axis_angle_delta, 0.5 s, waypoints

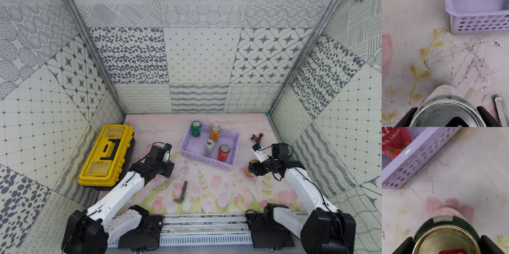R 254 -289 102, 45 22 -87, 42 -91 -1, 65. L 252 191 121, 50 -23 -84, -40 -92 1, 57. Camera -117 76 891, 63 -2 -77, -2 -100 1

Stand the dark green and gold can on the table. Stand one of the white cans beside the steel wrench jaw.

right position: 0.6 -0.1 -0.1; rotation: 0.28 -0.93 0.22 1.9; gripper: 4.8
left position: 0.8 -0.4 0.3; rotation: -0.42 -0.88 -0.20 2.4; gripper: 3.9
